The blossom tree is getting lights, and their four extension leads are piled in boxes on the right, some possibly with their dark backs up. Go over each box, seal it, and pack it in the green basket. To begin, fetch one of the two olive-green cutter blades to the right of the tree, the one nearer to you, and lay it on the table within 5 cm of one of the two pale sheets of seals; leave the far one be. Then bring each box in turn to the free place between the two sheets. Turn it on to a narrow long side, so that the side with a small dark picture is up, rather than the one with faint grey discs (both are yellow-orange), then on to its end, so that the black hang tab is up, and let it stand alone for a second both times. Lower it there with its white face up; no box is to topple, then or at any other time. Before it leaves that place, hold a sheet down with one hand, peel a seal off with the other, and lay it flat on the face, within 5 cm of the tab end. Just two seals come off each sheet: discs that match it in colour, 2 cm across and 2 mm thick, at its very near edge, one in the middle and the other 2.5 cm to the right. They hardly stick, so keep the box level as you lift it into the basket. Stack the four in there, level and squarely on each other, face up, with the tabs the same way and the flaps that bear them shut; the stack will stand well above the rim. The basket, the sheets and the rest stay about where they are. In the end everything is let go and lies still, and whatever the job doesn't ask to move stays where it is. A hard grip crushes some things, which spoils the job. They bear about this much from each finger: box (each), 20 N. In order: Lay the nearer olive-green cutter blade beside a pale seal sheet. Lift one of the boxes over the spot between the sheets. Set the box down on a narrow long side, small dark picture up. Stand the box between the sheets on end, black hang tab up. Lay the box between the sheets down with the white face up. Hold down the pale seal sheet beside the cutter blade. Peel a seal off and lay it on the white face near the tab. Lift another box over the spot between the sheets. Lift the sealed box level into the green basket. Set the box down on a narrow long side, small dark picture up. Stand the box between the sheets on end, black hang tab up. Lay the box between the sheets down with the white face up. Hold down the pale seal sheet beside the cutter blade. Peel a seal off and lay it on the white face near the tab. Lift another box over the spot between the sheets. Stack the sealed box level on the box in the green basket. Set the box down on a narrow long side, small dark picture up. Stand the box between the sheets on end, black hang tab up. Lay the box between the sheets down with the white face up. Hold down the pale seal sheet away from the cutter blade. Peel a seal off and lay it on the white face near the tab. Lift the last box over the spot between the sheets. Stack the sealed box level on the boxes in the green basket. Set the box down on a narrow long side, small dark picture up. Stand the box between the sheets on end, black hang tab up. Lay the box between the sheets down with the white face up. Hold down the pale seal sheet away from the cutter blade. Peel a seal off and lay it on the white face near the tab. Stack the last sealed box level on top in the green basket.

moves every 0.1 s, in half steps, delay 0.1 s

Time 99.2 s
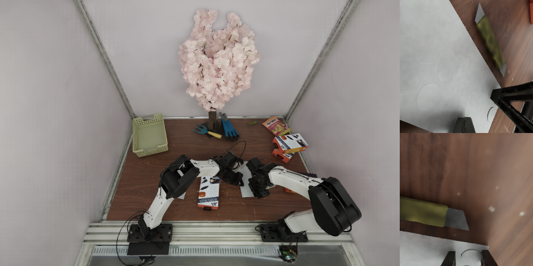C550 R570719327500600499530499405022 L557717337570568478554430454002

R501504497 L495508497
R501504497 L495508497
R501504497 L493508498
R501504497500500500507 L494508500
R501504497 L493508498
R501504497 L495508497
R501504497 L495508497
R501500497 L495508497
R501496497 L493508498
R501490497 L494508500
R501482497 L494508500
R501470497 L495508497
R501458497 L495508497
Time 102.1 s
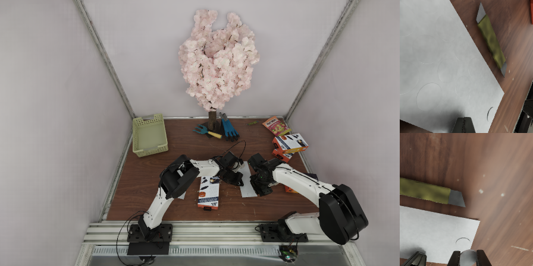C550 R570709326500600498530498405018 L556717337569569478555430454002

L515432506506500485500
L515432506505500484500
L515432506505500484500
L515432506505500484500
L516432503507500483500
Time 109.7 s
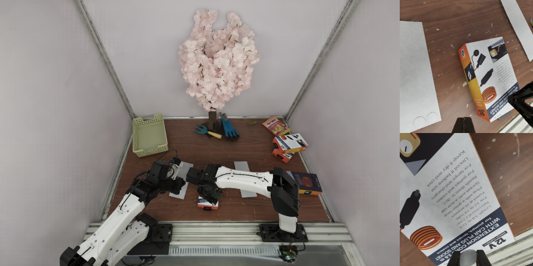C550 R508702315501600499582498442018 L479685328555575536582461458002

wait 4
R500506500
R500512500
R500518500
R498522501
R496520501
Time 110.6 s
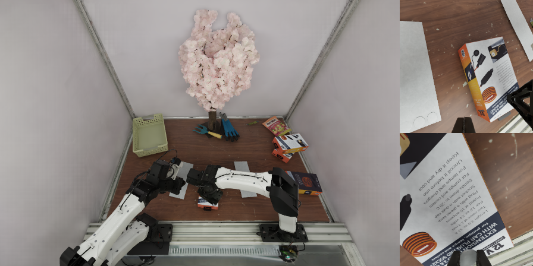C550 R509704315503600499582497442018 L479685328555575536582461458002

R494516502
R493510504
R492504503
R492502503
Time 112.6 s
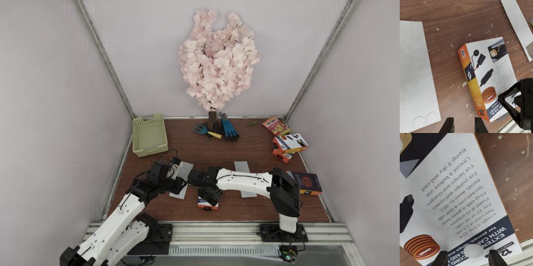C550 R508705315498600501582502443041 L479685328555576536582460458030

R520440565513514508519 L527506474476488516519
R521450569512514504510 L521498480478486518510
R525454576513514502500 L518498484481480519500
R529460575512514498500 L513502481482476523500
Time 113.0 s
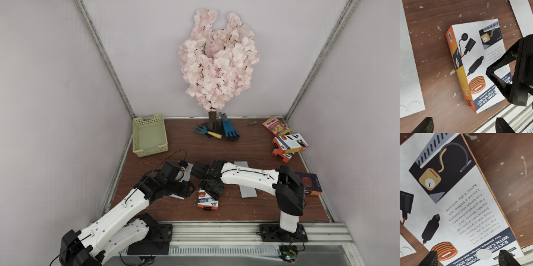C550 R510701324495600505578507437059 L485687322550583525584461462059

R535464579513514496500 L517502475484476527500
R543468585512516492500 L518502471489476529500
R549476583511516490500 L516504472492472532500
R551482578509516489500 L513506468496472533500
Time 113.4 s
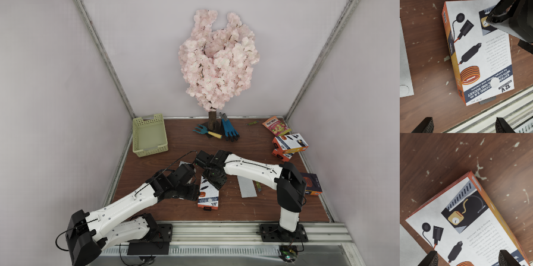C550 R514697336497599512572510431059 L491689316538591519590468470059

R555482577508516487500 L515506468505470534500
R557480578508516487500 L516506465513470534500
R557478576510516486500 L514504466517470532500
R564478572508516487500 L513506470524470528500
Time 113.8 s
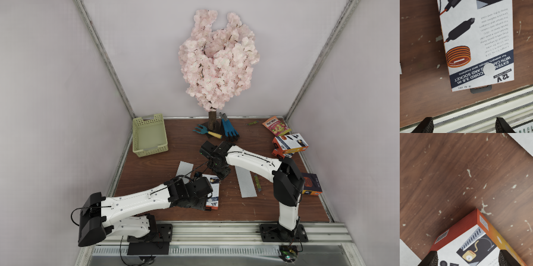C550 R522697349504599516565510425059 L497692307522596519595483475059

R567480568508514485500 L515508474528472522500
R568480566508514485500 L517510475532476519500
R572480565508516485500 L518520490528478514500
R574478564506516485500 L518530504524482509500
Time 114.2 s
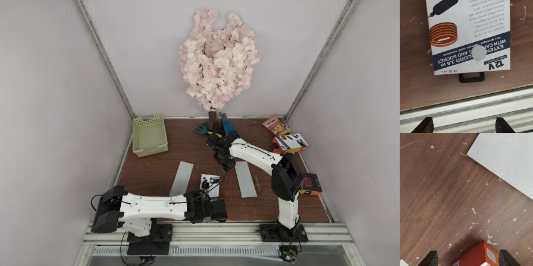C550 R531696360511598519559509419059 L502696298511595528598495480059

R575478561506516485500 L519536513521486506500
R578478558506516485500 L516526516518490503500
R583480553505514484500 L509520514514494504500
R582480549503514484500 L501514515512496504500
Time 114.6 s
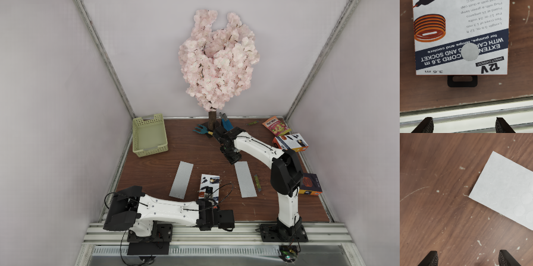C550 R542695370519596521551509414059 L507701298507594534599497486059

R584478550503514484500 L494508515513498506500
R587478547503516482500 L488506515511498509500
R587478545503516482500 L485504513511498509500
R591478539501516483500 L483504512509500509500
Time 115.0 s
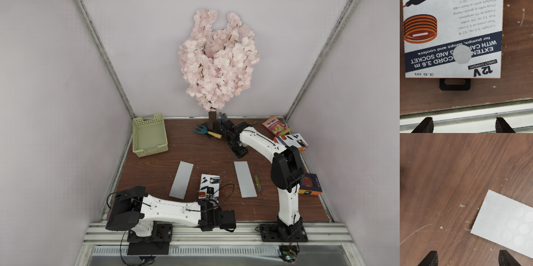C550 R554694378527594520543507410059 L508702298509593535599495487059

R594478534501514483500 L483504512509500509500
R594478530501514483500 L481504513510500511500
R595478527501514483500 L482502510508500510500
R594478528501514483500 L485502507507500508500
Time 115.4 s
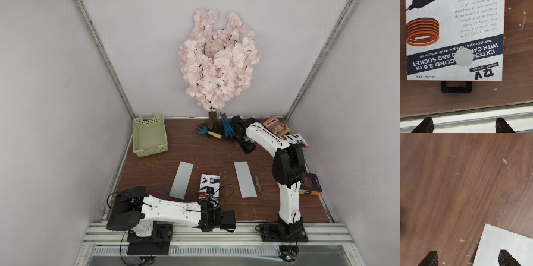C550 R568694384534592518536505407059 L508703299508593537599497487059

R593478526499514484500 L489500504504500505500
R596478523498516482500 L494500502
R597478518496516482500 L496500499
R594478511496514482500
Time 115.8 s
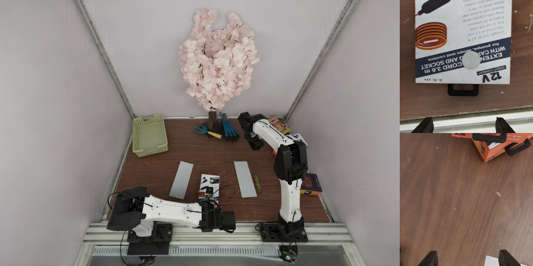C550 R582693389542590515527503404059 L506703300505592539599500487059

R586478505497512484500
R570478502497510486500
R558480502496508489500
R549480503497506491500
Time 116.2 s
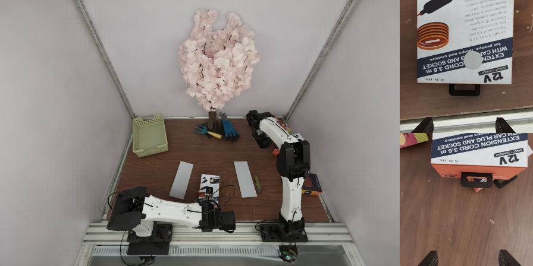C550 R594692391548587511520501402059 L506703300505592539599500487059

R544482500497506491500
R540482499497506492500
R534482499497504492500
R527482499498504494500
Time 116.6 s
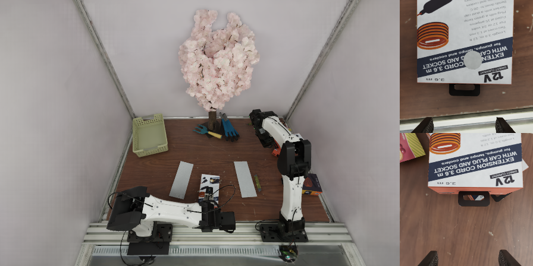C550 R599692391550586509518500402059 L506703300505592539599500487059

R528482497497504492500
R529482499498504494500
R531482498497504492500
R527484498498504494500
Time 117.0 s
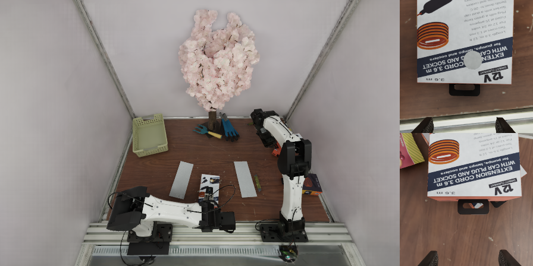C550 R601692392551585508516499401059 L506703300505592539599500487059

R520484497498502494500
R515484495
R513484496
R513484496
R513484496
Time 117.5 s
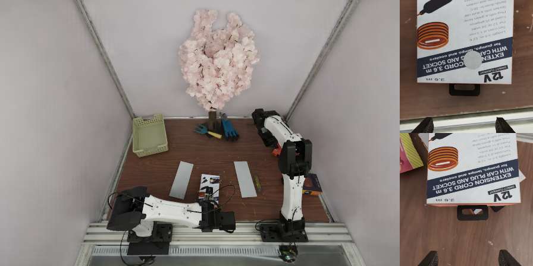C550 R602692392552585507516499401059 L506703300505592539599500487059

R511486496
R508490497
R504494499
hold
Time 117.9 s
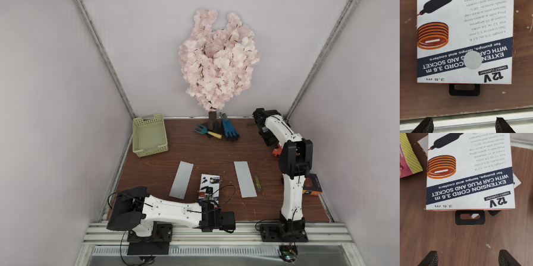C550 R604690392554584507515498401059 L506703300505592539599500487059

hold
hold
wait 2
R506518500 L501518502
R513534500 L499534504
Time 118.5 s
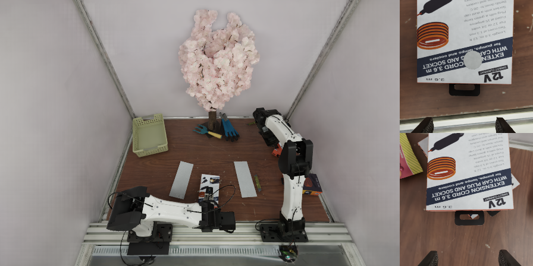C550 R604690392554584507515498401059 L506703300505592539599500487059

R523558499 L499554509
R527568499503498501500 L502566512500502500500
R526554508504496501500 L508554518
R524534515509496501500 L513538525
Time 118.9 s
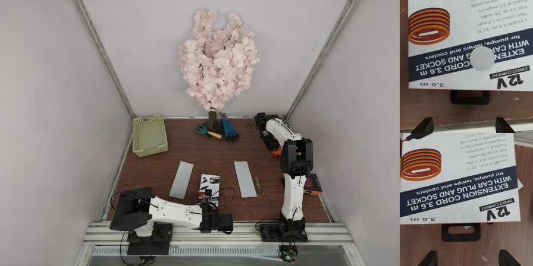C550 R608699389554584503515493401059 L504711300503592539599502487059

R520512521511496503500 L517520526498504494500
R518510517509498501500 L516516524
R514504510507498502500 L510512518
R506502506507498502500 L506510513
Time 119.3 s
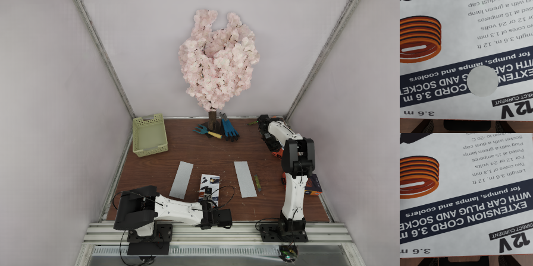C550 R612703391554584505516496401059 L506714303505592539599500487059

L503508508
L499508504
R496496501 L499508504
R496496501 L499506503
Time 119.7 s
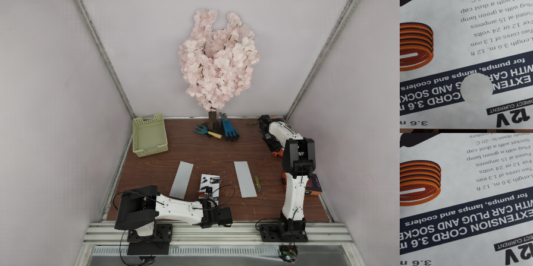C550 R613704392554584506516496401059 L506714304507592539599499486059

R496492501 L499506504
R497488503 L499504503
R497488503504500501476 L499502503501500502477
R496490501503500501476 L500500500501500502477
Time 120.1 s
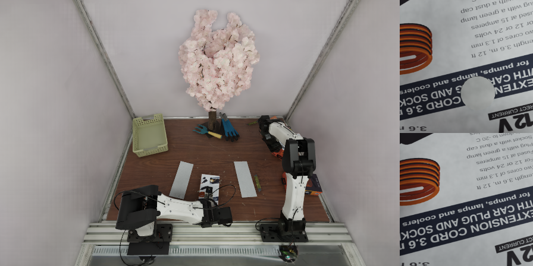C550 R613704392554584507516497401054 L506715305506592538599500486054

R497498499501500502487 L500500500500500500487
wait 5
R497494499 L501494502
R497488499 L503488501501500497500
R494472500 L503472501
R490458501 L503458501
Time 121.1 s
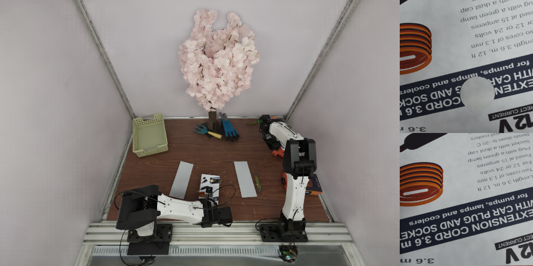C550 R613703392554584507516498401039 L506715305506592538599500486039

R489448504 L501446502
R491446503 L504438501501500497500
R492458501 L507448502
R491470499 L505460503
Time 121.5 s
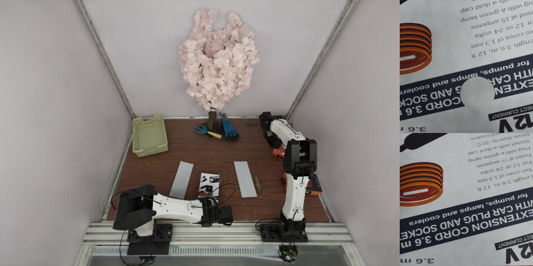C550 R612698392553585507517497401039 L506711304504592538599501485039

R492480501 L503472501
R492484503 L504476501
R494484506 L509476501502500493500
R494484508 L511474503502500493500
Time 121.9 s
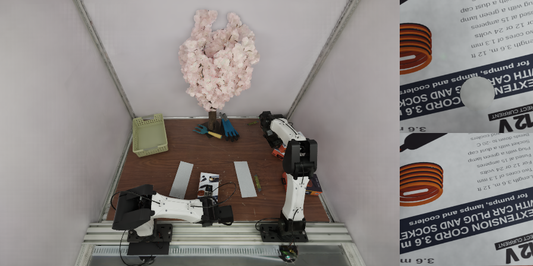C550 R612696391553585505517496401039 L505710304502593538599503485039

R496484508 L511474503502500493500
R499490504 L511478503502500493500
R503494501 L507486502
R503496501 L503496501
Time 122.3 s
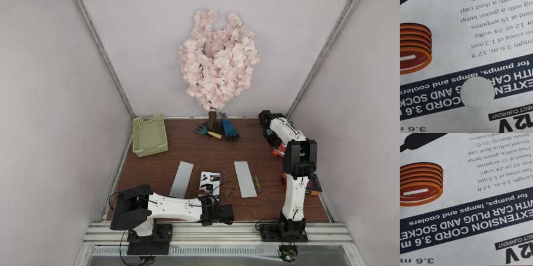C550 R611695392553585507516498401039 L506707304505592538599500485039

R503498501
hold
hold
hold
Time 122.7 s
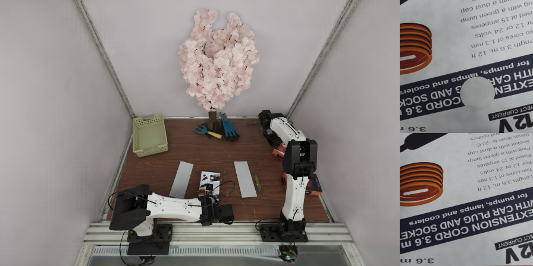C550 R611694392553585507516498401039 L506707305505592538599500485039

R489496499502498499500 L492492509502498499500
R477494499505494503500 L487484517
R449486500511488507500 L471466535502494499500
R428482499516484511500 L459450549502494499500
R422486499518482515500 L454448551503494501500
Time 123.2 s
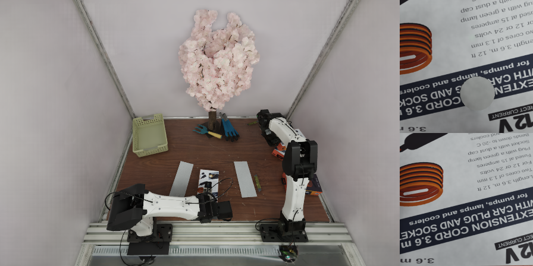C550 R607692392552584512520502402039 L504704308505592539599499488039

R414490501519482519500 L453446549501496504500
R413494504520482521500 L453450547
R411496504520482521500 L451450548500498506500
R408494501520480523500 L449450549499498504500
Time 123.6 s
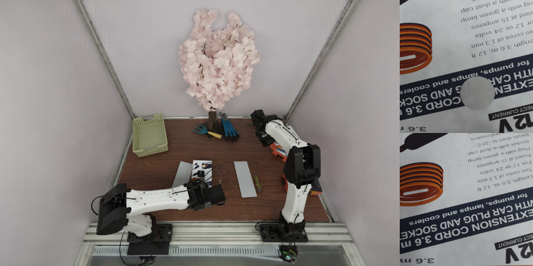C550 R594687390546585525529512405039 L498694317504591540600498493039

R406492497521478525500 L451448548
R410492496519478525500 L452452545497500503500
R409490492519478525500 L451462548497500503500
R406488489519478525500 L449472551497500503500
